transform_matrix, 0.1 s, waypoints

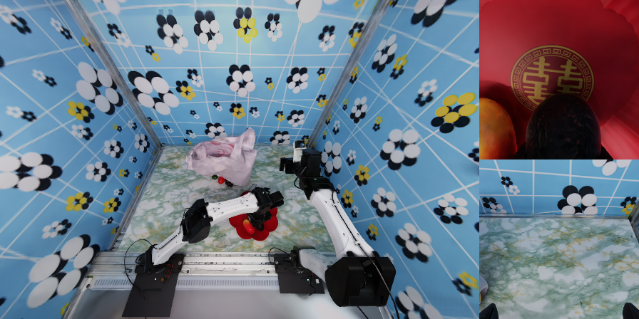R 396 -304 254, 86 1 -50, 1 -100 0, 92. L 171 -145 37, -7 -4 -100, 41 -91 1, 48. Camera -47 -53 799, 64 0 -77, 0 -100 0
right matrix: 0.503 0.009 0.864 0.396 0.005 -1.000 0.008 -0.304 0.865 0.001 -0.503 0.254; gripper: 0.092
left matrix: 0.908 0.412 -0.070 0.171 0.410 -0.911 -0.043 -0.145 -0.081 0.010 -0.997 0.037; gripper: 0.048

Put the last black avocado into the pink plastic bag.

right matrix: 0.506 0.004 0.863 0.396 0.003 -1.000 0.003 -0.304 0.863 0.001 -0.506 0.254
left matrix: 0.909 0.412 -0.060 0.171 0.411 -0.911 -0.035 -0.145 -0.069 0.008 -0.998 0.077; gripper: 0.005
